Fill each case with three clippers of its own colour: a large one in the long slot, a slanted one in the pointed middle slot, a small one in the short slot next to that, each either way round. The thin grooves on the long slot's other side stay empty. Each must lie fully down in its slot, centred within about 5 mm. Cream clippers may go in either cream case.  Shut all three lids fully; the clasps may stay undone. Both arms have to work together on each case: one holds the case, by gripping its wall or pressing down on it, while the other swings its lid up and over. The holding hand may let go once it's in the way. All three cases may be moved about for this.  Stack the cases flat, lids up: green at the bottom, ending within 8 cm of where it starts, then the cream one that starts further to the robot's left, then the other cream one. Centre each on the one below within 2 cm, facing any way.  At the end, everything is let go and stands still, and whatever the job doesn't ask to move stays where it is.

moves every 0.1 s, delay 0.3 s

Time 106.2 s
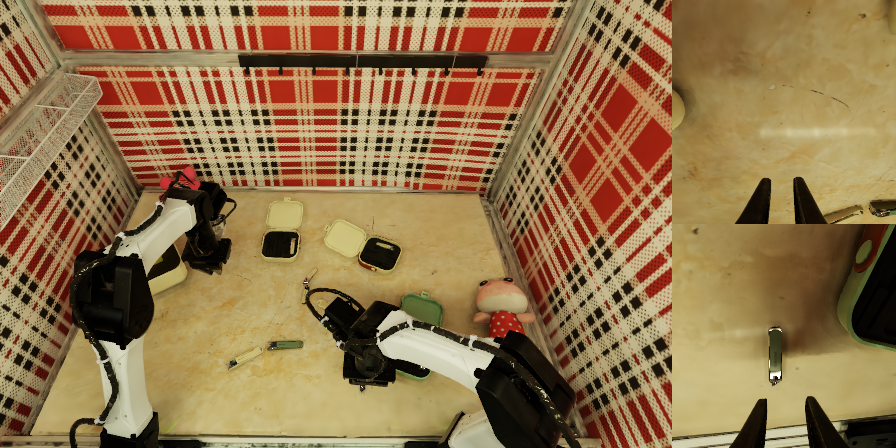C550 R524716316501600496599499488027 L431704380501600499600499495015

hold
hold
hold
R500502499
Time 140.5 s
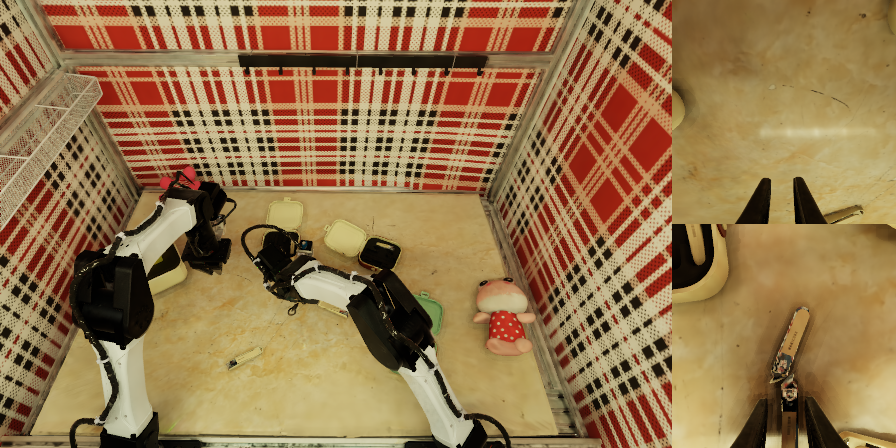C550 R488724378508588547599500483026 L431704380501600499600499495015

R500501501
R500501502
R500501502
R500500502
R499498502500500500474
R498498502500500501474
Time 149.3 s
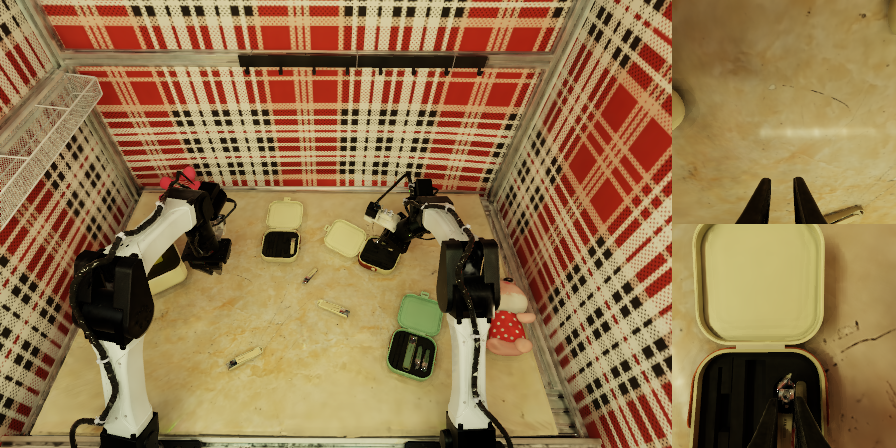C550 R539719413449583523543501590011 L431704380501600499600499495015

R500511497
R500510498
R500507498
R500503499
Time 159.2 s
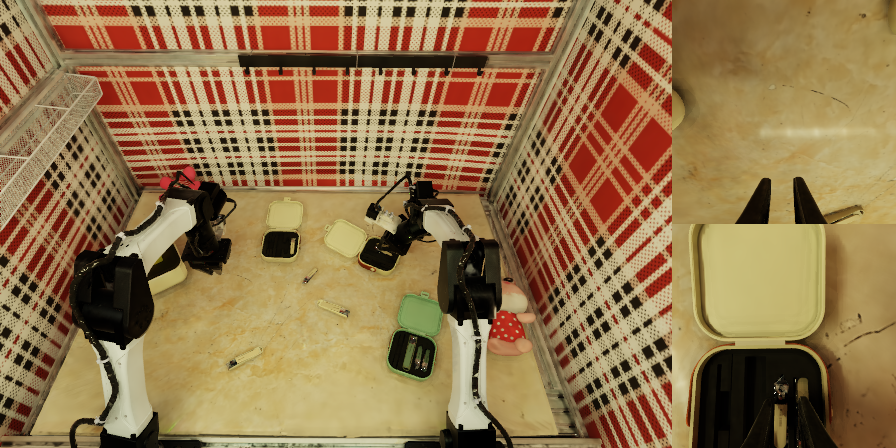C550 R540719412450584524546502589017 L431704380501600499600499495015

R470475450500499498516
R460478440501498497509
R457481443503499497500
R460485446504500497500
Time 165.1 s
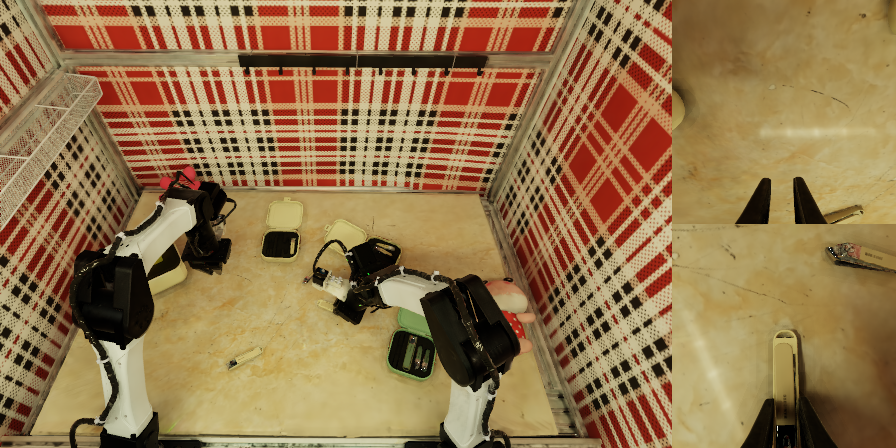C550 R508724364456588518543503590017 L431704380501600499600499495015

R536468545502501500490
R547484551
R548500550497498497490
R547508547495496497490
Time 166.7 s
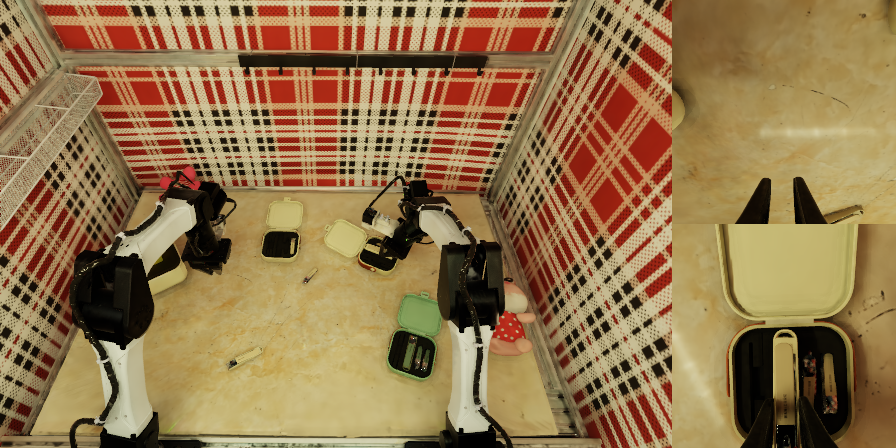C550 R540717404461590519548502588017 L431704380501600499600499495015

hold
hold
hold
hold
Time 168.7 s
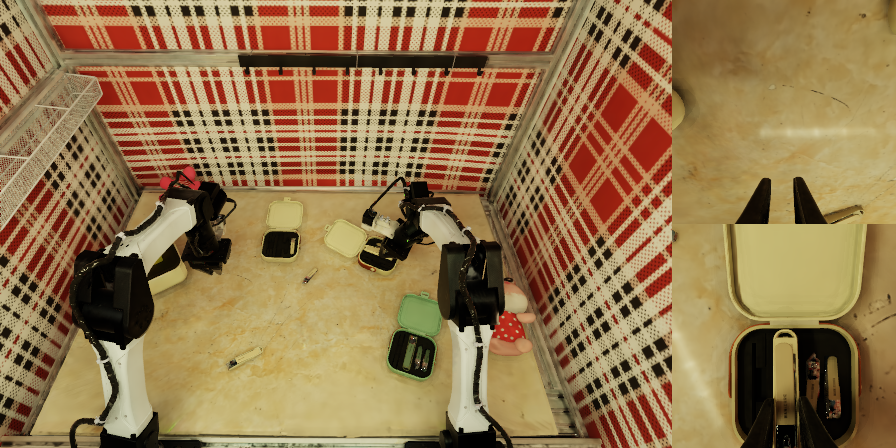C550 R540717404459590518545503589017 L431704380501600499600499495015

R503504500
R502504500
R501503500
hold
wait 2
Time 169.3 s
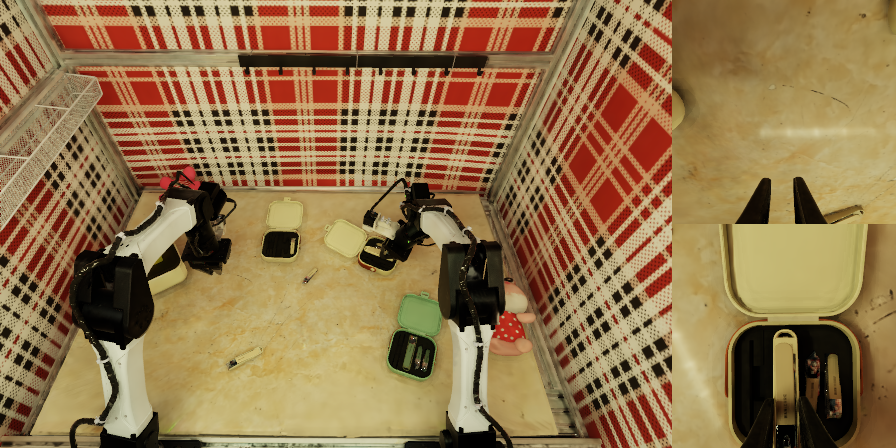C550 R541718404459590518546503589017 L431704380501600499600499495015

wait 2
R500500499
R501500500
hold
R502499501
R502499501
R502499501
hold
R501499500
R500502501
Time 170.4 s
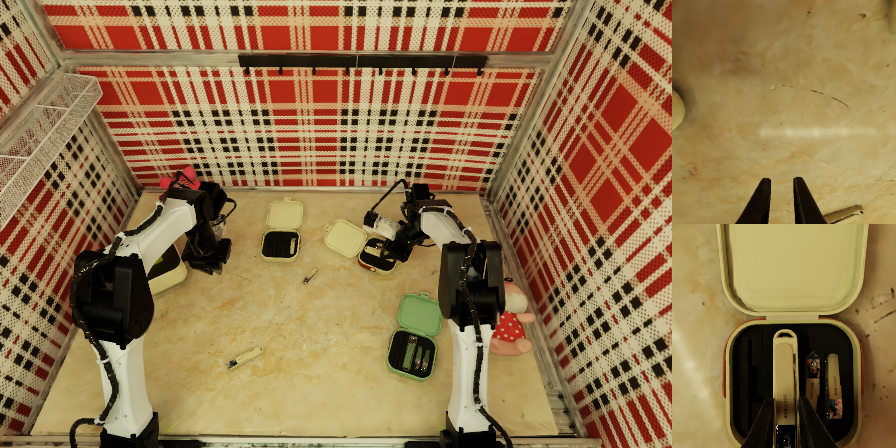C550 R541719404459590518546503589017 L431704380501600499600499495015

R500506500
R500509500
R500512501
R500510500
R500508501
R500504500
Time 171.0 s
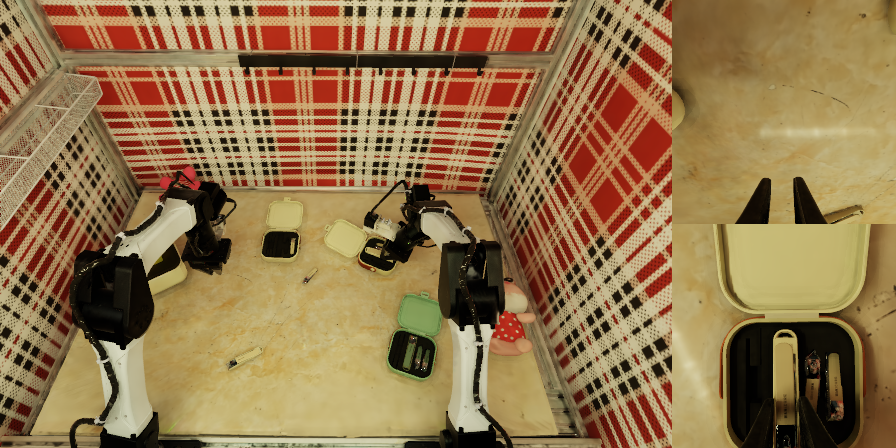C550 R541720404459590518546503589017 L431704380501600499600499495015

hold
hold
hold
hold
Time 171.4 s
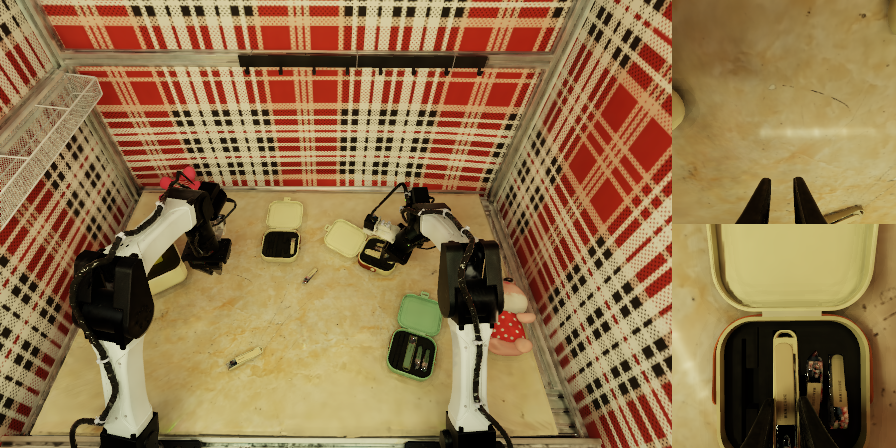C550 R541722404459590518546503589017 L431704380501600499600499495015

hold
hold
hold
R501500499499500499514 L506500501502502499512
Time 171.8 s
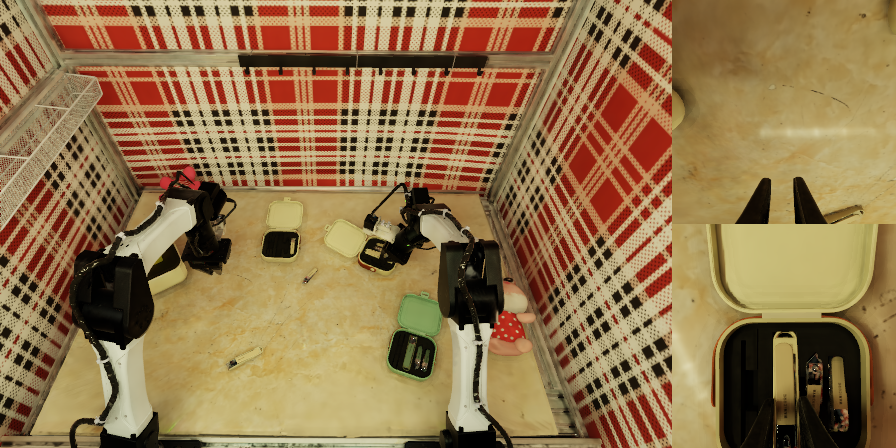C550 R541722404459589518546503589017 L431704380501600499600499495015

R501499499499500499506 L512500501503503498512
R501492499 L534500505511509495506
R501485499 L554498508518513492500
R501480500 L573494512525518489500
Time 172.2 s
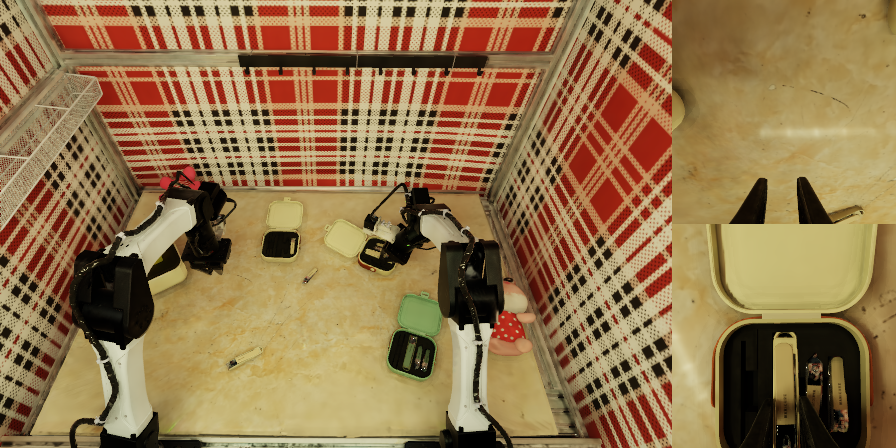C550 R541722404458589518546503589022 L431704380501600499600499495023

R501476501 L582488520531519487500
R501470495502506497500 L583487526534519486500
R501466486502512496500 L583488528535518487500
R500467461504528494500 L582492530536517488500
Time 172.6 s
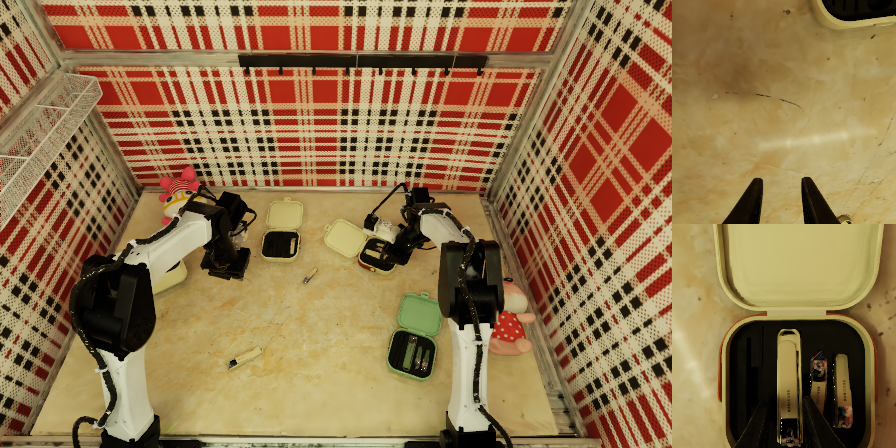C550 R541722403458590516546505589023 L446707378507599510598495481026

R498468444507543492500 L581495530538516489500
R496472433512555493500 L565501529534512491500
R497473440519563494500 L549507529529508493500
R502476448526568498500 L529507527520504495500
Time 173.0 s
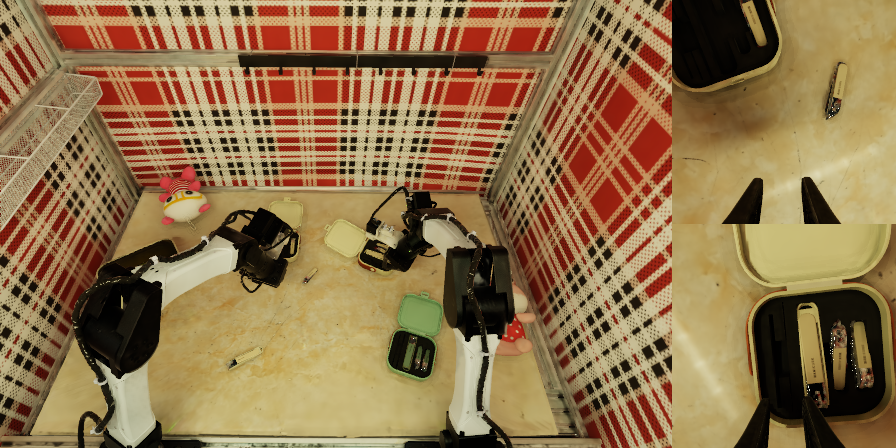C550 R542719391466592517558506581023 L471709379522592532591492459026

R505477450531572502500 L514508522513501497500
R507479449536571508500 L507502516509500498500
R508479447540571512500 L505498512508500498500
R512483461538561513500 L503499509506500499500
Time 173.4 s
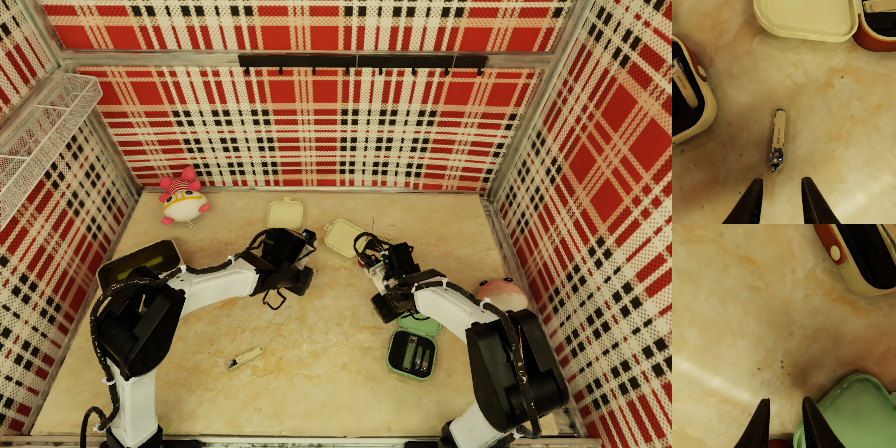C550 R539717359490593536589492545023 L486713382532582547586497448026

R513486471534552513500 L502501506504500500500
R516487485527539510500 L502501506504500500500
R517486500520527507500 L502501506504500500500
R514485509515518504500 L501502505
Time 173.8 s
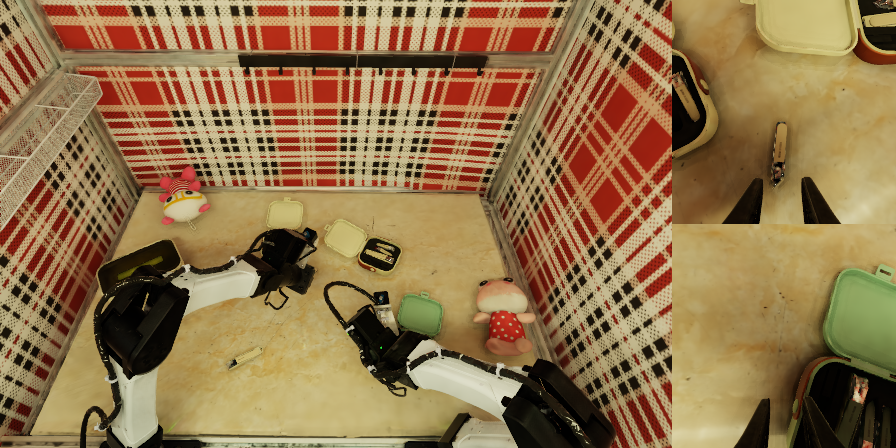C550 R536717339511581558599490495023 L487713384533580551586497448026

R510487508511511502500 L501503503
R507488507508507500500 L500502501
R506489506507505499500
R504490505505504499500
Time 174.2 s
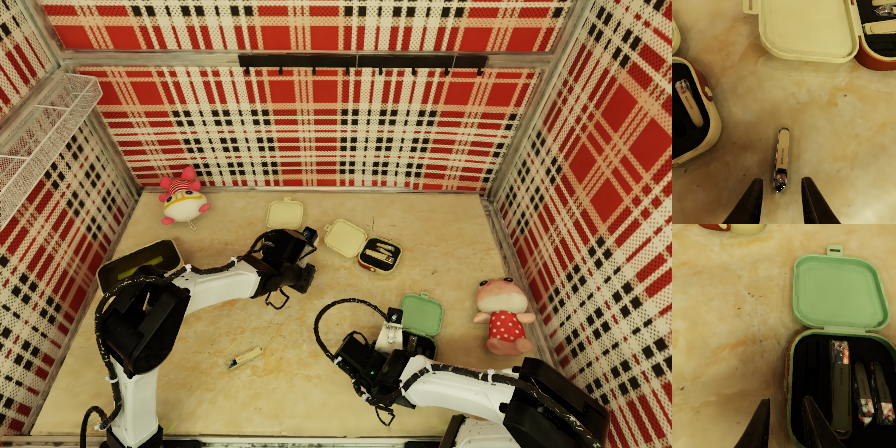C550 R538717335520573565596499472023 L487713386533578553586499448026

R502492504504502499500
R500494503
R498495503
R496496502
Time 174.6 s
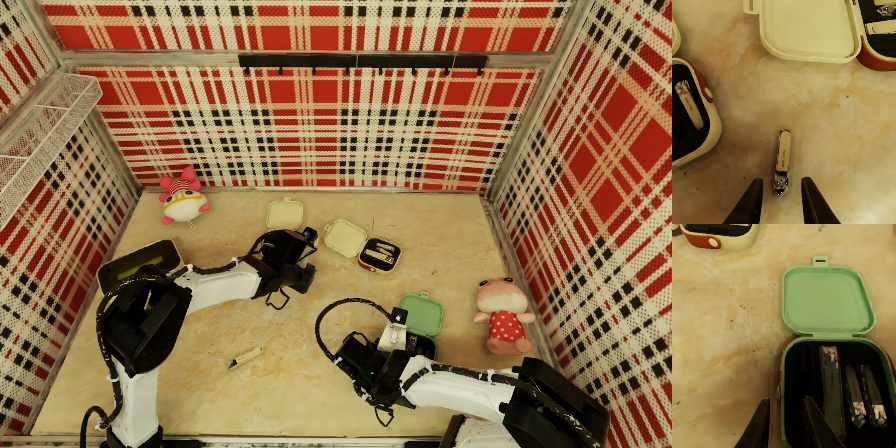C550 R540715336524570567594500467023 L487713386533578554586499448026

R496497502
R497498501
hold
hold
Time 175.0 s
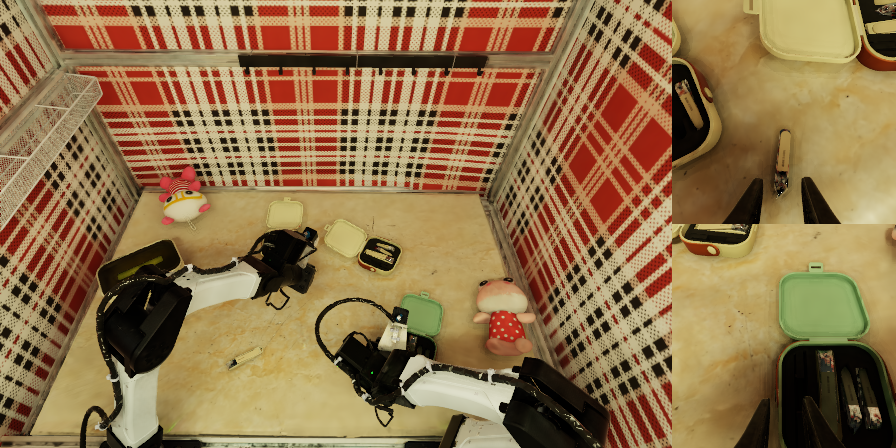C550 R540714337525569568594499466023 L487713386533578554586499448026

hold
L500501500499501500500
L500503500499503500500
L500509501499505499500
L499515502499507499500
L499518502499506499500
L500518502499505499500
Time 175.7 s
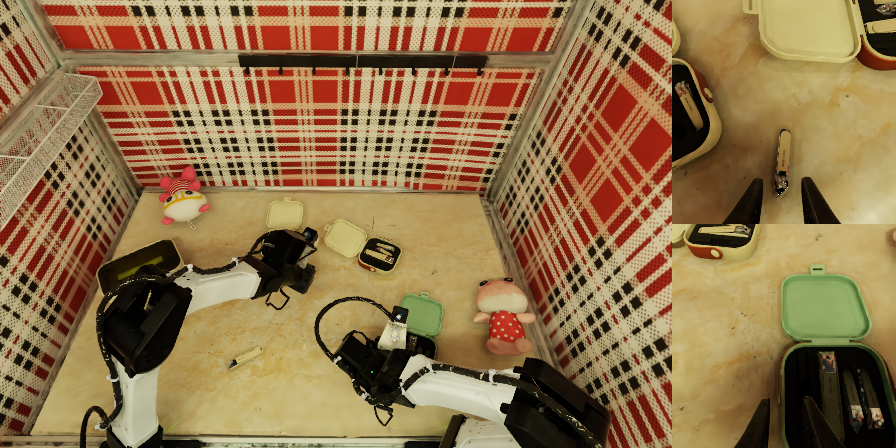C550 R540714337525568569594500466023 L487713386533578554585500448026

L503513502500503498500
L504509503501502498500
L503506503
L503505503
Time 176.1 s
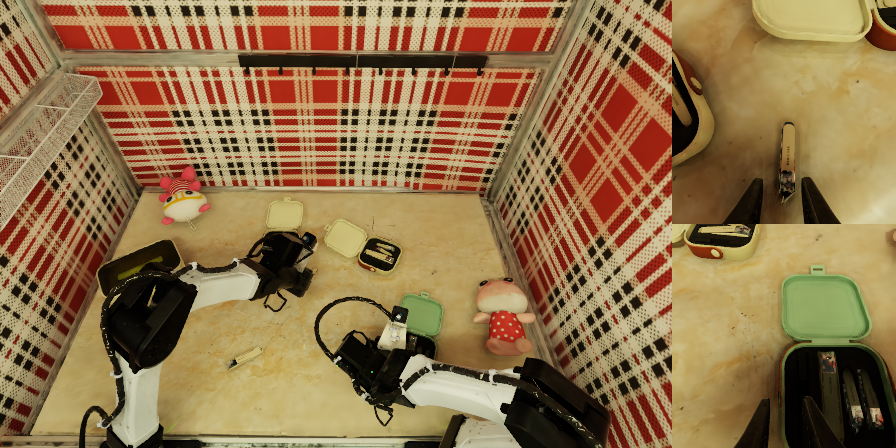C550 R540714337525568569594500466023 L486719386535579551583500444026

L502503502
L502503502
L501503501
L501503501
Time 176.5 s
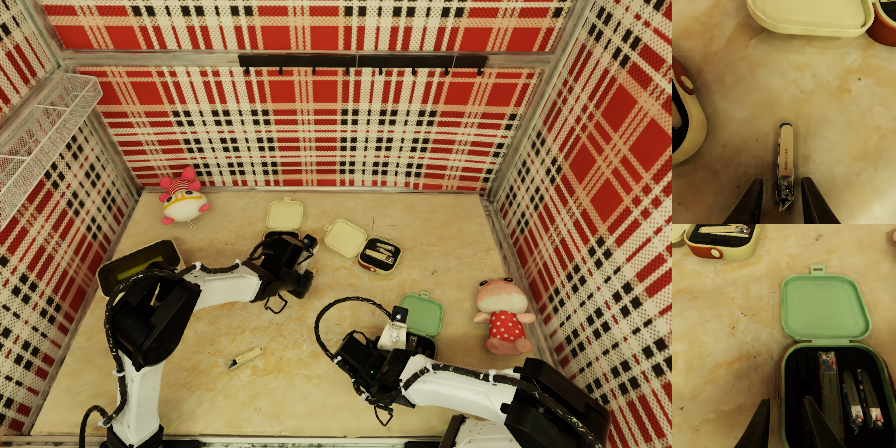C550 R540714337525568569594500466023 L486720386535578551583500444026

L501502501
hold
hold
hold
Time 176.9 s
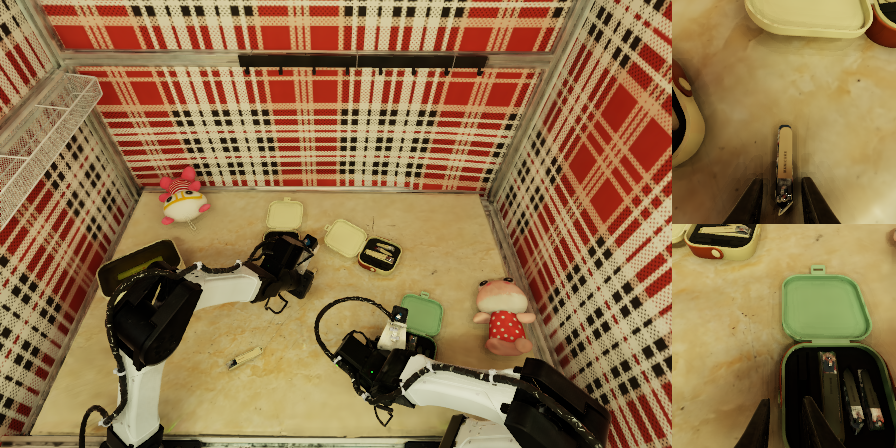C550 R540714337525568569594500466023 L487721387536578551582499443026

hold
hold
L500499501500500500474
L500499501500500500474
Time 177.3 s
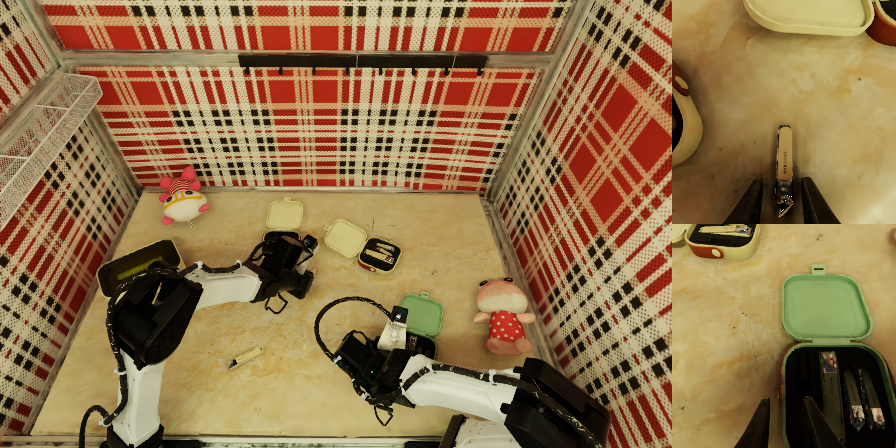C550 R540714337524569569594500466023 L487721387537578551582499443026

L500499501500500500490
L500499501500500500490
L500499501500500500490
hold
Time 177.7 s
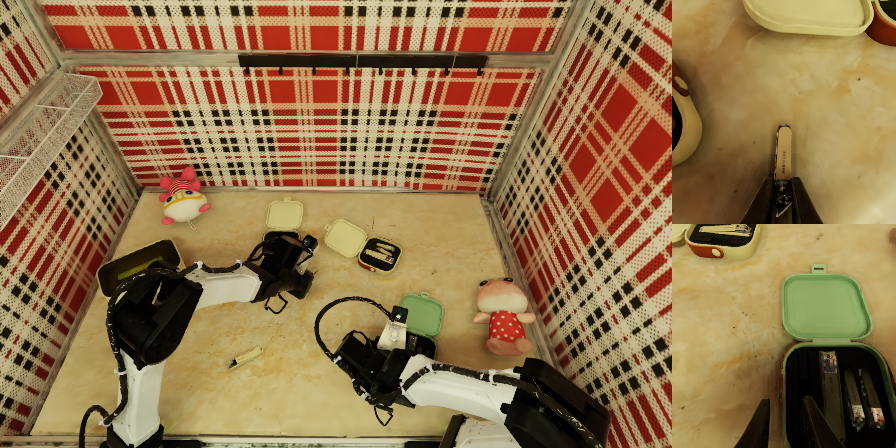C550 R540714337524569569594500466023 L487721387537578551582498443011

hold
L500498500
L500497500
L500481502
L499465503500498500490
L489458518499488501490
L480454531499477501490
L466465548498464501490
L455485556495455502490
L456513543491459503490
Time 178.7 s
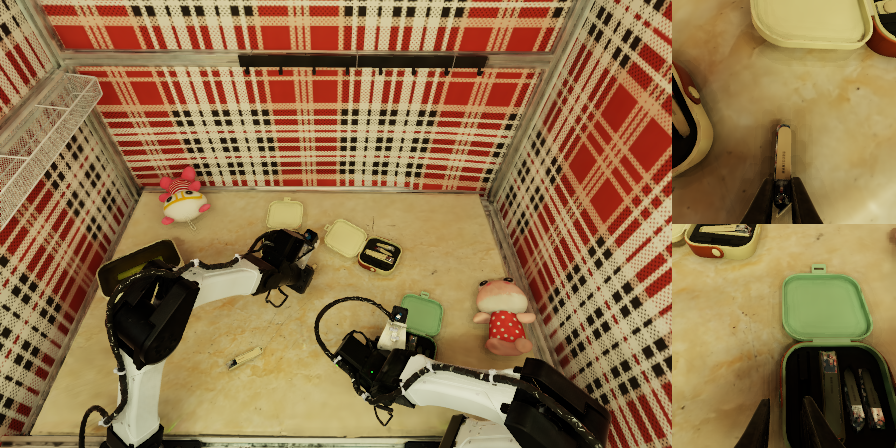C550 R540714337524569569594500466023 L487716390534579551584498446011

L460531524489466505490
L473528502490478505490
L485514496495487503490
L493501496499492501490
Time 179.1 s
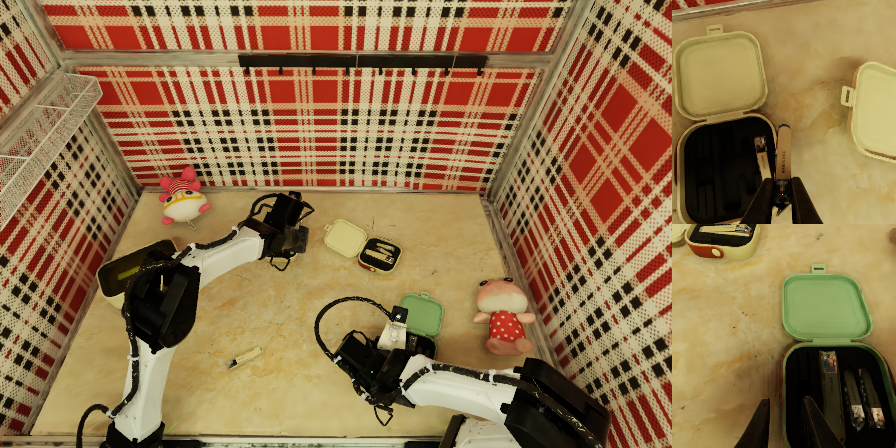C550 R540714337524569569594500466023 L478708410516578560598496479011

L497495499501495501490
L498495498501496501490
L498495498501497501490
L498495498501497501490
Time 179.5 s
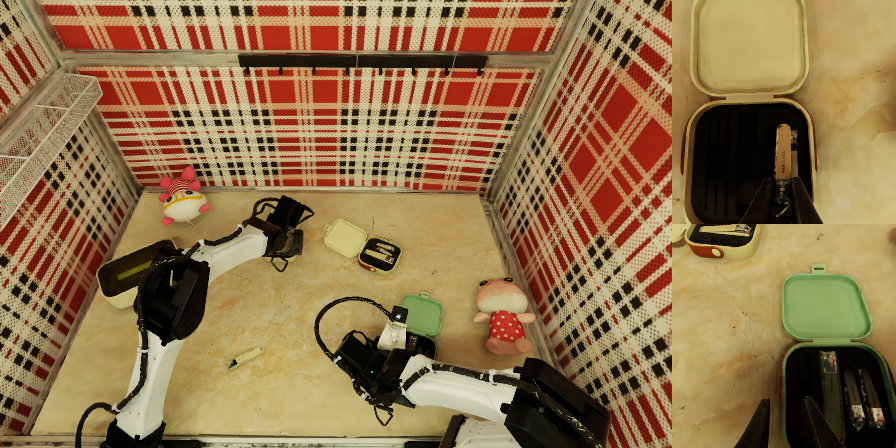C550 R540714337524569569594500466023 L474715410506583556600498492011

L498495498
L498496499
L499496499
L501496499
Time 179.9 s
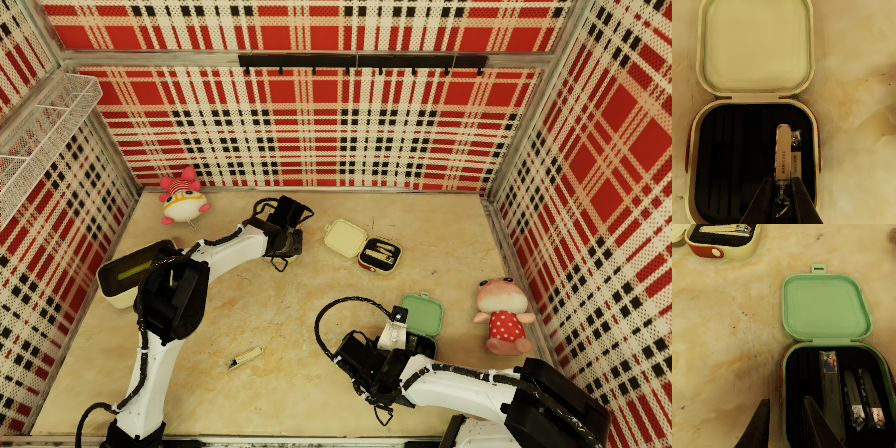C550 R540714337524569569594500466023 L473714410504583556600499494011

L501496499
L502496499
L502496499
L502496499
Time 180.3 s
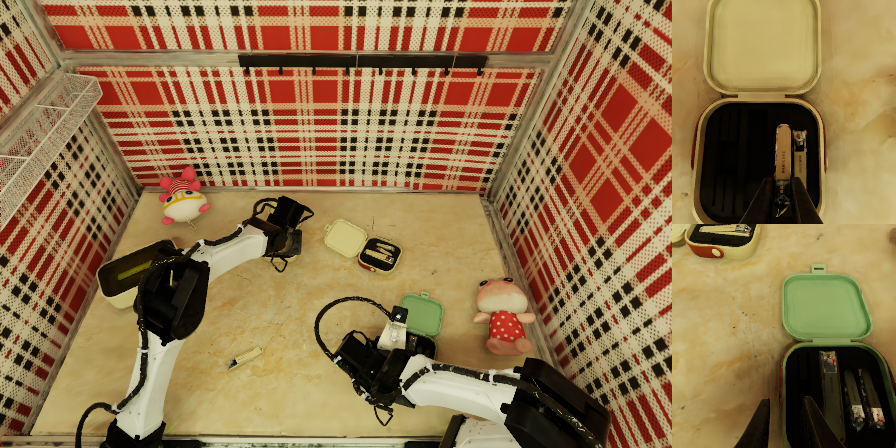C550 R540714337524569569594500466023 L472715410503583556600500496011

L501496500
L500496500
L500496500
L500498500
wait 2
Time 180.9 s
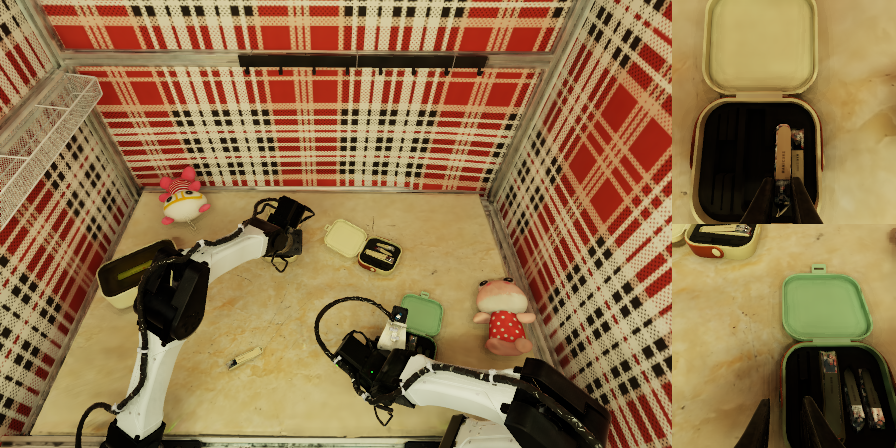C550 R540714337524569569594500466023 L472714410503582557600499495011

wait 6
L499502500
L499502500
L498504500
L497506500
L498507501500501500490
L499506503
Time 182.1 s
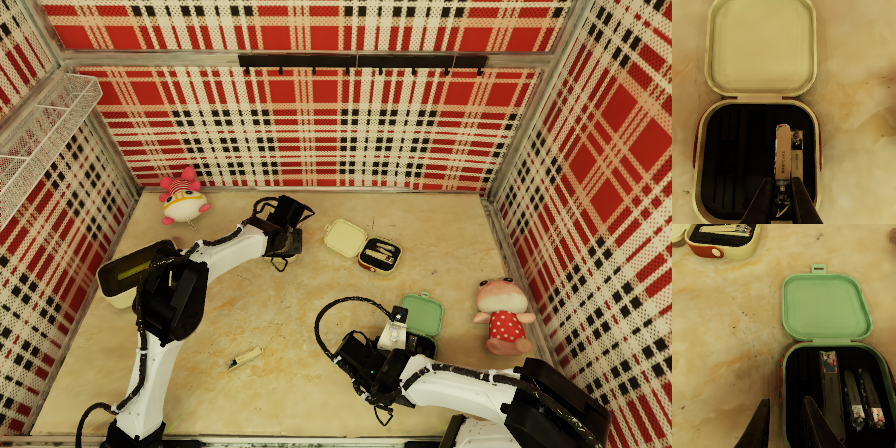C550 R540714337524569569594500466023 L472713410503582557600499495011

L501503504
L502502504
L501501504
L501500504
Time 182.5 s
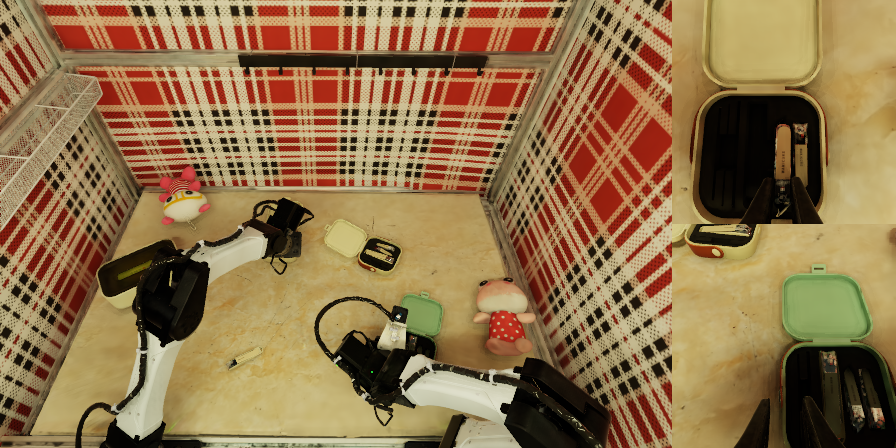C550 R540714337524569569594500466023 L472715409503583556600500495011

L501501504
L501501504
L501501503
L500501502
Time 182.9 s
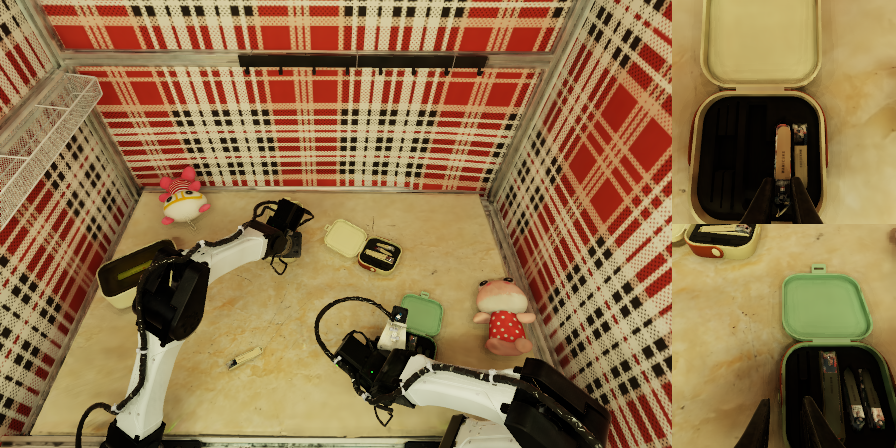C550 R540714337524569569594500466023 L472716409503583556600500495011

L499502501
L499502501
L499503500
L500503500
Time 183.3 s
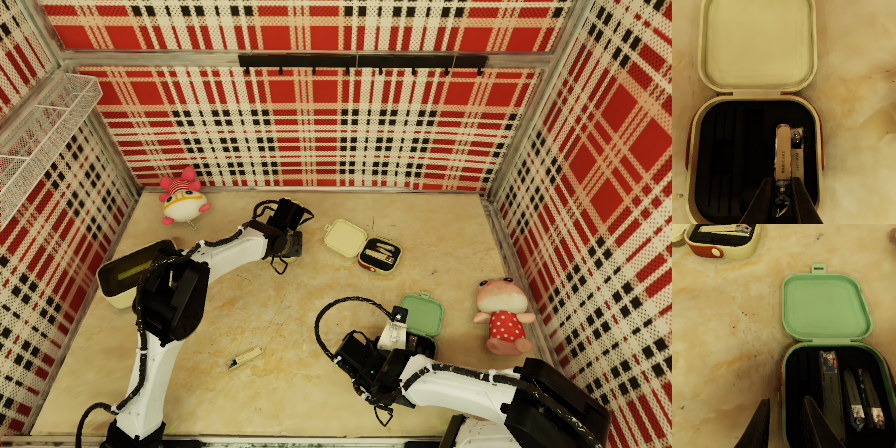C550 R540714337524569569594500466023 L472715409504582557600499494011

L500503500
L500503500
L500503500
L500502500
L500502500
L500502500
L500502500
L500502500
L500502500
L500502500
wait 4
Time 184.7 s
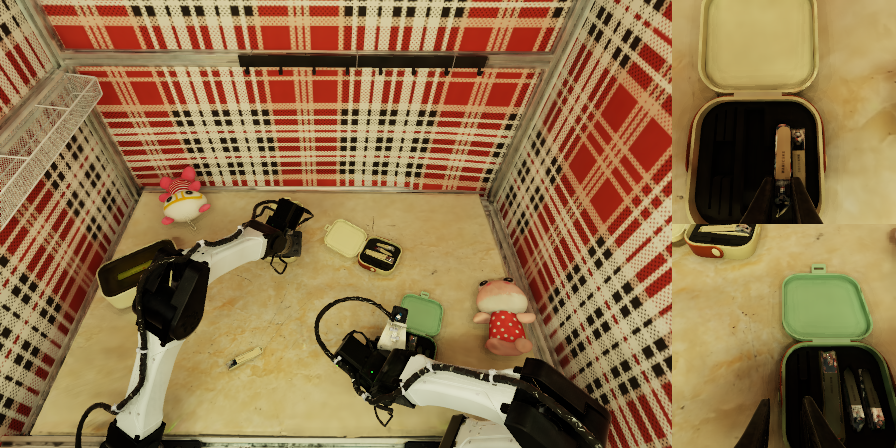C550 R540714337524569569594500466023 L472716410504582557600499494011

hold
L500499500
L499499501
L498500501
L497501502
L498502502
L499501501
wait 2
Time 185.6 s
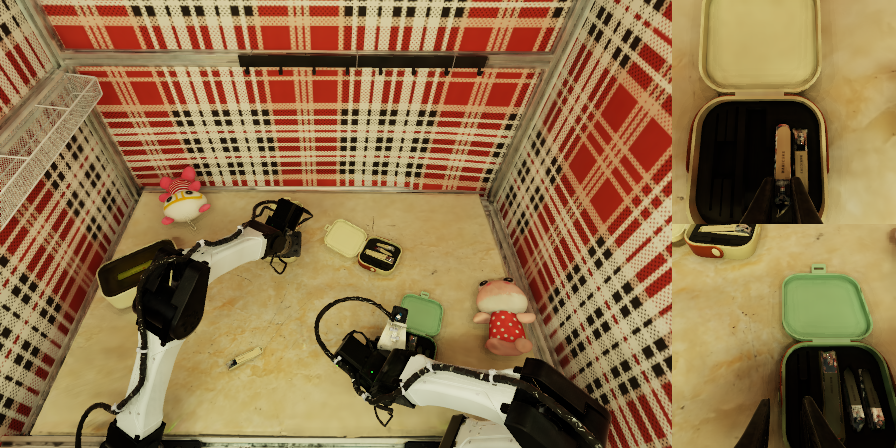C550 R540714337524569569594500466023 L472716410504582557600499494011

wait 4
L500502500
L500504500
L500507500
L499511499
L499513498
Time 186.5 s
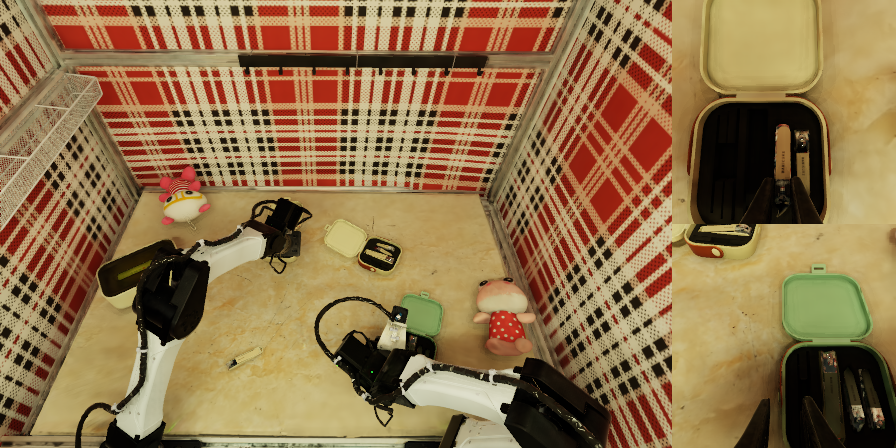C550 R540714337524569569594500466023 L472716410504582557600499494011

L498513497
L498510496
L498508496
L498508496
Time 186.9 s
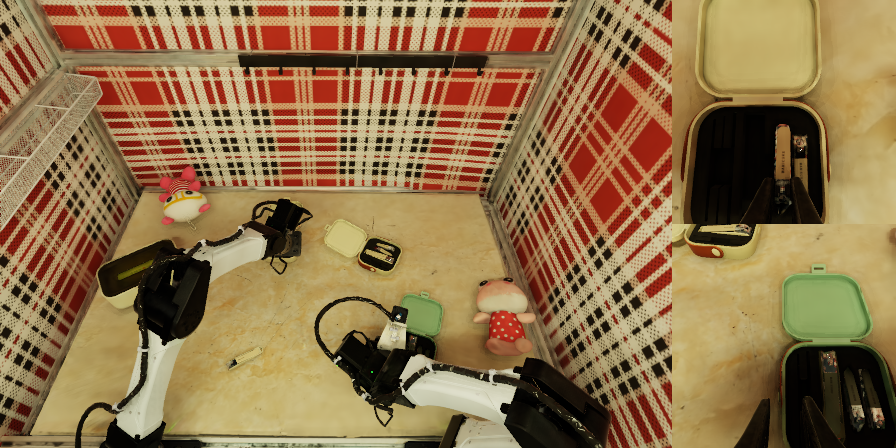C550 R540714337524569569594500466023 L472717411505581558600499494011

L498508495
L497508495
L497508495
L497508494497500501490
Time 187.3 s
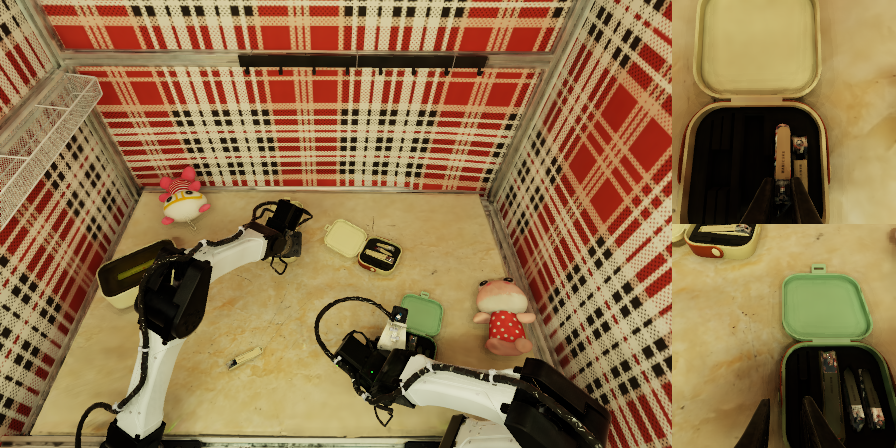C550 R540714337524569569594500466023 L472717411505581558600498494011

L497507494496501501490
L497507494496501502490
L497507494496500502490
L497507494496500501490
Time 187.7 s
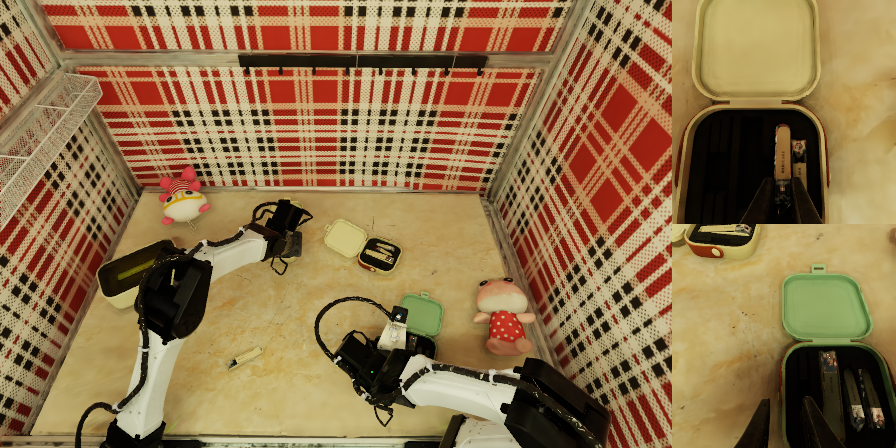C550 R540714337524569569594500466023 L472718412505580559600498494011

L497507494496500501490
L497506495497500501490
L497506495497500501490
L497506495497500501490
L497506495497500501490
L497505495497500501490
L497505495
L497502495
L497498495
L497491495
L497484495
L497484496
L499484498
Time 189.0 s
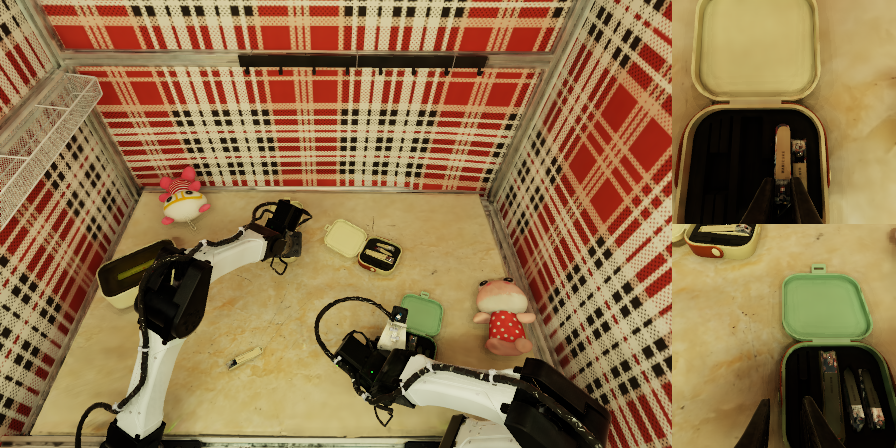C550 R540714337524569569594500466023 L472718412505581559600498494011

L500485500
L501485501
L504480508506500498490
L504480508506500498490
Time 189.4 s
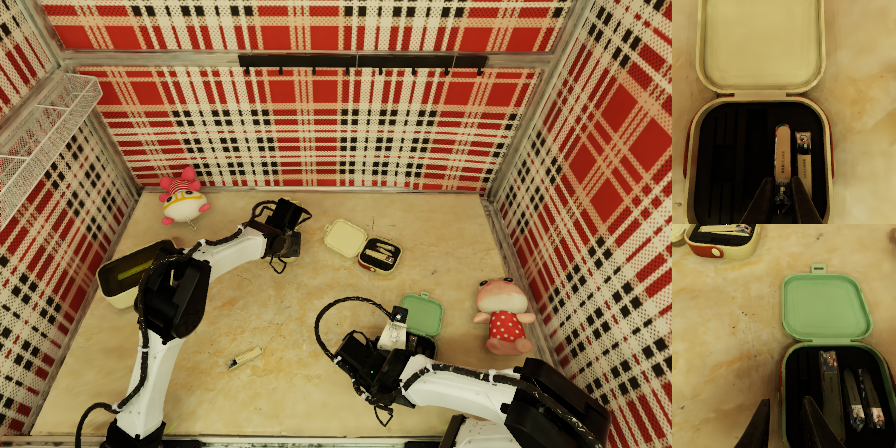C550 R540714337524569569594500466023 L471718409504584554600500494011

L504480508506500498490
L504480508506500498490
L504481508506500498490
L505482509506500498490
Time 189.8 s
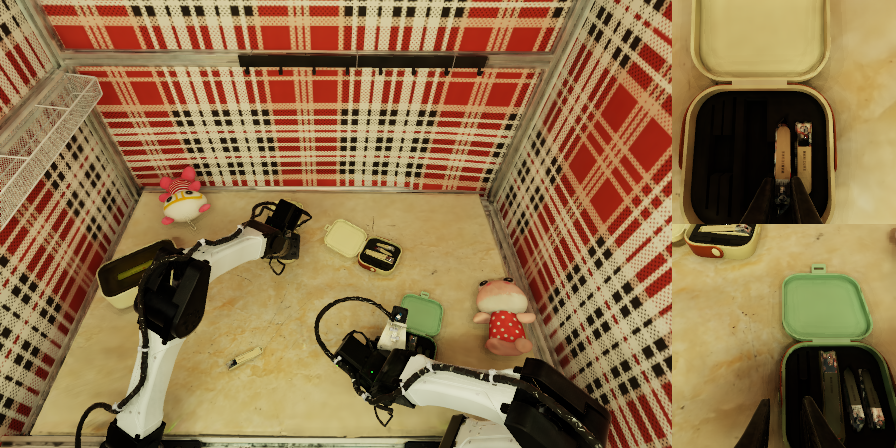C550 R540714337524569569594500466023 L471719408503585552600500493011

L505482510507500498490
L505483510506500498490
L505486510506500498490
L504490509505500498490
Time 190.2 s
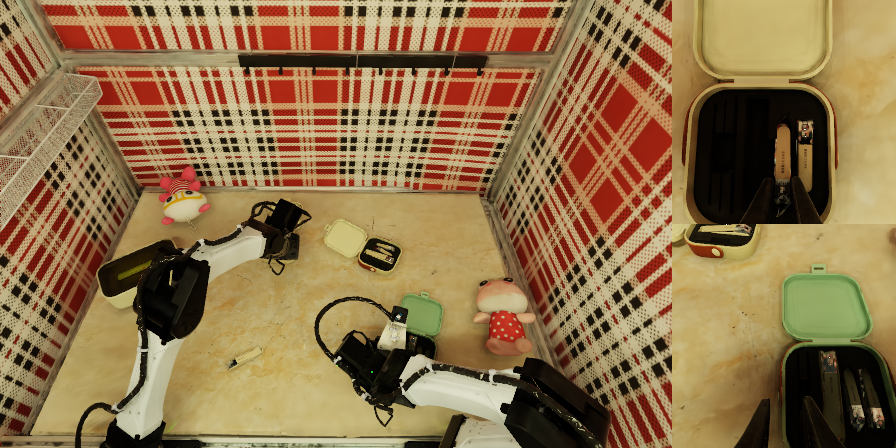C550 R540714337524569569594500466023 L470718408503586552600501493011

L503494507504499499490
L502496504
L501498502
hold
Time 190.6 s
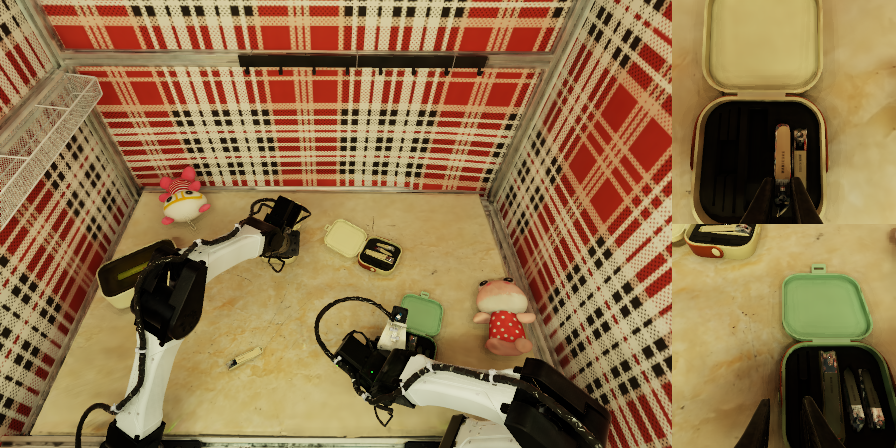C550 R540714337524569569594500466023 L471715409504584555600499493011

hold
hold
hold
hold
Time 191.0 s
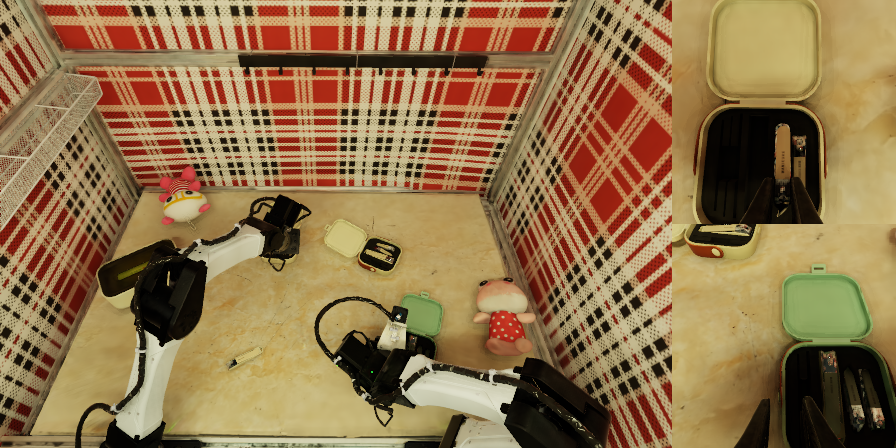C550 R540714337524569569594500466023 L471714410504582557600500494011

hold
L500502497499501500490
L499502496499502500490
L499505495499503500490
L499508493499504500490
L499511492499504500490
L499514492498504500490
L500512494498503500490
L501509495498503500490
L500508495497502500490
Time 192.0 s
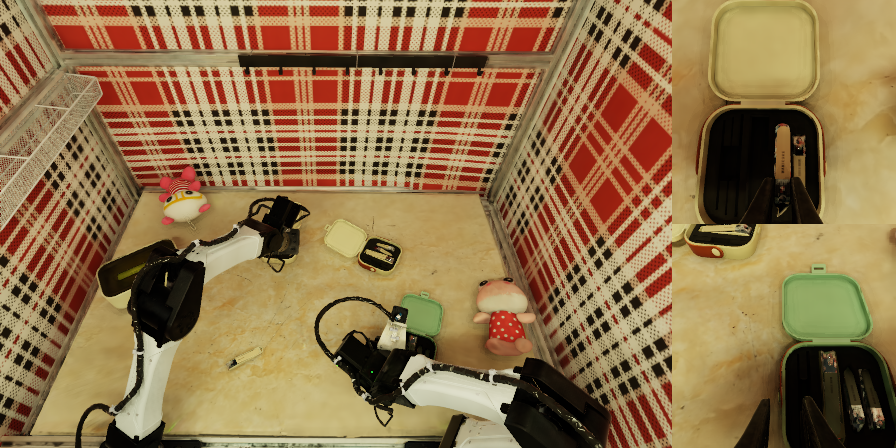C550 R540714337524569569594500466023 L471714410505581558600499493011

L500509494497502500490
L500509494497502500490
L499509494497502501490
L499507495498502501490
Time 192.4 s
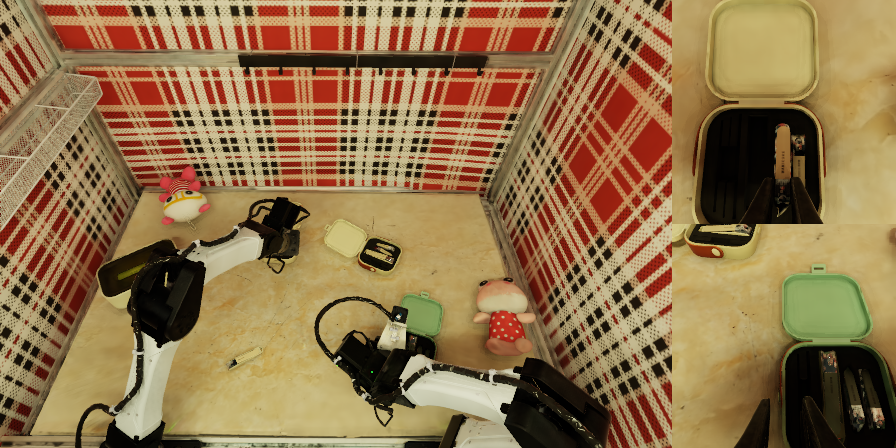C550 R540714337524569569594500466023 L471714410505581558600499492011

L499504497
L499502498
hold
L500498501
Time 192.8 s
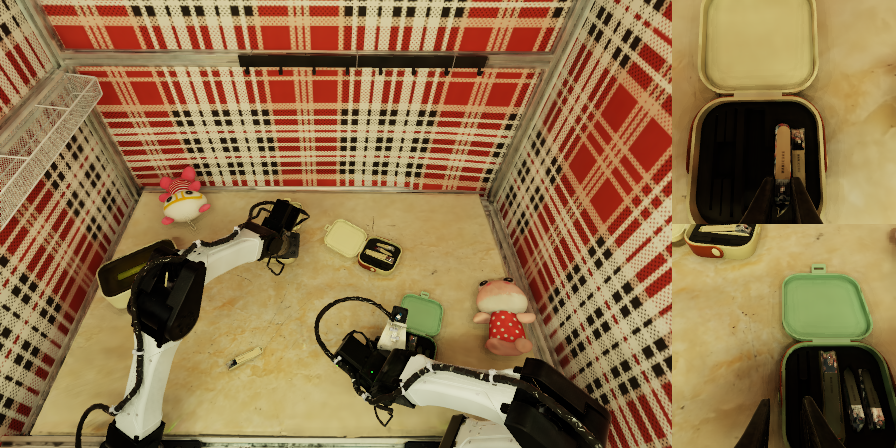C550 R540714337524569569594500466023 L471716409506582556600499490011

L500498501
L500498501
L500498501
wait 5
L499500501
L499501501
L498501502
L497502502
L497502501
L498503501
